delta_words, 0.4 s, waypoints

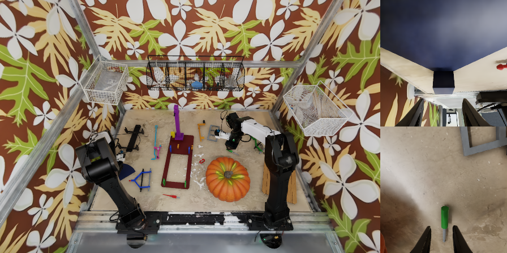R 242 830 507, -7 100 4, 49 0 87, 27. L -413 824 317, -9 87 -49, 98 0 -19, 49. Camera 881, 0 78 63, 100 0 0

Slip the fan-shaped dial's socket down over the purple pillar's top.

R right 0 open 1 L left 2 down 18 near 10 tipaway 0 open 1
